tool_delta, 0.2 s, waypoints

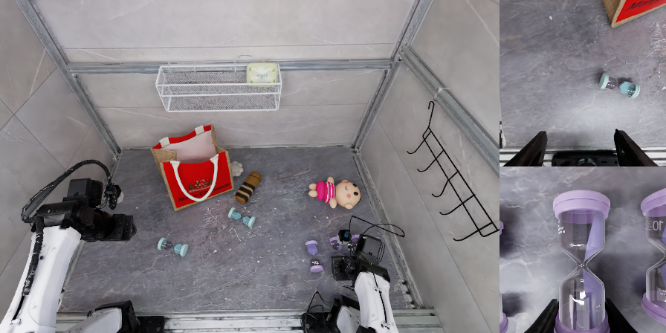R 304 876 288, 2 92 40, 100 -3 1, 43. L -381 690 328, 2 95 31, 100 -3 2, 64. Camera 897, 0 77 64, 100 1 0

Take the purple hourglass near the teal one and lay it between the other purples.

R500494500504501501517 L506494504504501501499
